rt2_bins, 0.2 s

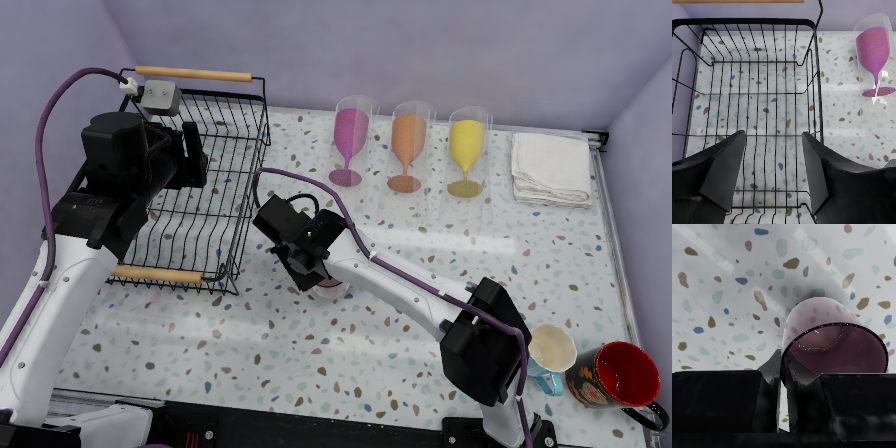R 272 42 87, 26 18 -95, 59 -81 0, 5. L 421 245 274, 87 -7 -49, -8 -100 -1, 57. Camera 5 -14 867, 44 1 -90, 1 -100 0

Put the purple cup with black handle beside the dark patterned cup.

0 127 105 129 127 128 121 255 128 128 128 128 128 128 89
